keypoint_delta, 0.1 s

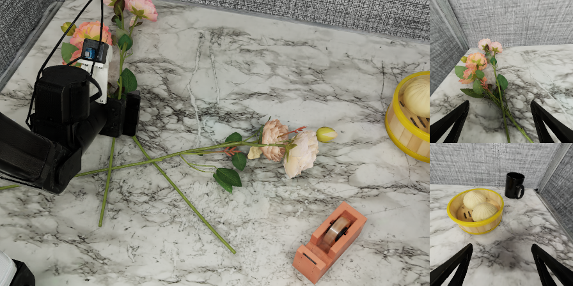R 419 619 406, 31 42 85, 95 -7 -31, 93. L -182 618 569, 14 40 90, 98 9 -19, 93. Camera 711, 0 80 60, 100 0 0

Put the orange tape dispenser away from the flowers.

R493498497518500495484504503 L496493501501501498501502500
